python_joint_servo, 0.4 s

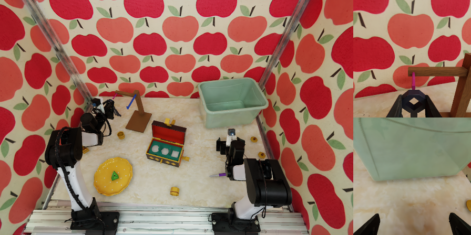R joints -2 93 19 50 4 -6, 380 -329 78, 91 -11 -40, -6 -99 13, 93. L joints 10 123 60 69 24 -2, 559 329 180, 96 -25 9, -25 -97 0, 29. Camera -87 -64 885, 61 2 -79, 1 -100 -1
right.servo_j([-0.037, 1.623, 0.335, 0.875, 0.068, -0.113])
right.gripper.move(0.093)
left.servo_j([0.169, 2.151, 1.049, 1.210, 0.418, -0.037])
left.gripper.move(0.029)

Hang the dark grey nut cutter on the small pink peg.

left.servo_j([0.159, 2.198, 1.110, 1.200, 0.420, -0.038])
left.gripper.move(0.000)
